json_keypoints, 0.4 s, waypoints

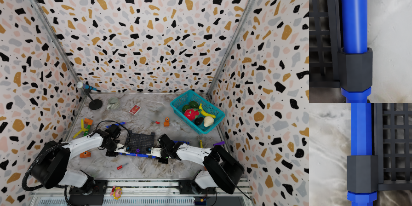R 164 -80 18, 8 47 -88, 99 -11 3, 16. L 192 173 21, -1 -18 -98, -99 11 -1, 15. Camera -114 -55 889, 64 -1 -76, 0 -100 1
{"right": {"points": [154.7, -137.0, 123.2, 146.7, -78.2, 17.3, 182.0, -82.1, 18.5]}, "left": {"points": [192.7, 194.8, 138.9, 174.0, 174.8, 20.8, 209.3, 170.9, 21.2]}}

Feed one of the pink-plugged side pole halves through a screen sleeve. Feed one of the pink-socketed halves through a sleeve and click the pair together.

{"right": {"points": [148.9, -132.7, 121.8, 147.0, -74.0, 16.6, 166.8, -76.5, 16.8]}, "left": {"points": [193.0, 200.0, 138.6, 181.4, 178.4, 20.7, 201.2, 175.7, 21.0]}}
